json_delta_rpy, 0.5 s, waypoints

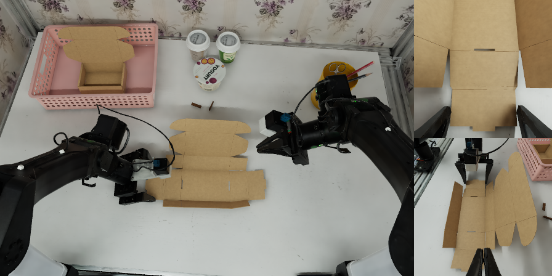R 289 -130 151, -1 82 -57, 100 0 -1, 0. L 253 136 18, -1 -55 -83, -100 0 1, 76. Camera -24 -2 842, 44 0 -90, -1 -100 0

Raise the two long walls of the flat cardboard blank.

{"right": {"position": {"x": 32.7, "y": 54.4, "z": -2.7}, "rotation": {"roll": 0.2, "pitch": 0.5, "yaw": -0.5}}, "left": {"position": {"x": -2.5, "y": 0.7, "z": -0.7}, "rotation": {"roll": -0.1, "pitch": 0.7, "yaw": -0.1}, "grip": 0.81}}
